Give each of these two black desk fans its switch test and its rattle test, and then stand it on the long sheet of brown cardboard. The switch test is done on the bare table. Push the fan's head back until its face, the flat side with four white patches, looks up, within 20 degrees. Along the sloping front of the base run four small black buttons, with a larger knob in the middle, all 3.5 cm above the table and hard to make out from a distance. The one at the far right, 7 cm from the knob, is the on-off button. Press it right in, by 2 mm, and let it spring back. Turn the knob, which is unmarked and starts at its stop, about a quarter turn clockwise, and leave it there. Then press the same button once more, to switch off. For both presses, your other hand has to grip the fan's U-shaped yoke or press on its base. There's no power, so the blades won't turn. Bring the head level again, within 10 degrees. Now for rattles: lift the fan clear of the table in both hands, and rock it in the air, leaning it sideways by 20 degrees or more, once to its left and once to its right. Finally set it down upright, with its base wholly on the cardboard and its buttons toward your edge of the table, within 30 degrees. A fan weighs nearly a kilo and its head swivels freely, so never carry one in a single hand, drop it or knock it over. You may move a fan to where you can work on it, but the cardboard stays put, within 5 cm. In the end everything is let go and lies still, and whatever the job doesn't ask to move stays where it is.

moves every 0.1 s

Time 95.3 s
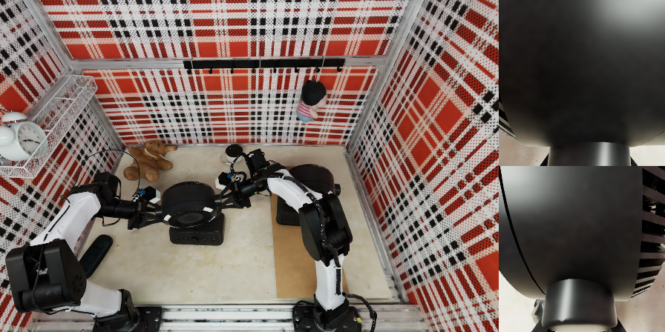C552 R470683354414547480478503598035 L424685345575564516525495403035

R505484485504492508490 L508484484511499496490
R505484487504493508490 L508485487511499496490
R505484490504493508490 L508484490511500496490
R505483494504495509490 L508483497511502497490
R505483497504496509490 L508483500511502497490
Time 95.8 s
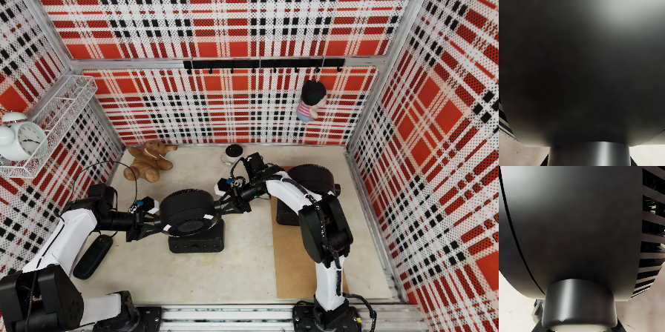C552 R470684349415547475473503596035 L425686337574564520529495405035

R505483498504496508490 L507484500511503497490
R505484497504496508490 L507484499511502497490
R504483498503496508490 L507484499511503497490
R504483498503497508490 L507484499511503496490
R504484498503497508490 L508484498511503496490
